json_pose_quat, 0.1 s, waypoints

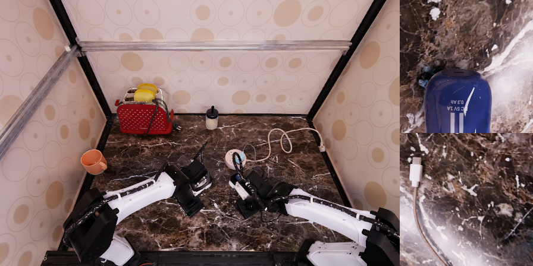R 184 -97 76, 21 31 -93, 56 -81 -14, 23. L 196 98 80, 9 -14 -99, -79 -61 1, 84. Camera -124 62 885, 64 0 -77, 0 -100 1
{"right": {"position": [0.184, -0.097, 0.076], "rotation": [0.121, -0.940, -0.281, -0.150], "gripper": 0.023}, "left": {"position": [0.196, 0.098, 0.080], "rotation": [0.044, 0.894, -0.440, 0.073], "gripper": 0.084}}

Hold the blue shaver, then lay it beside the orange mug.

{"right": {"position": [0.183, -0.079, 0.074], "rotation": [0.101, -0.932, -0.284, -0.199], "gripper": 0.024}, "left": {"position": [0.197, 0.106, 0.090], "rotation": [0.034, 0.894, -0.441, 0.068]}}
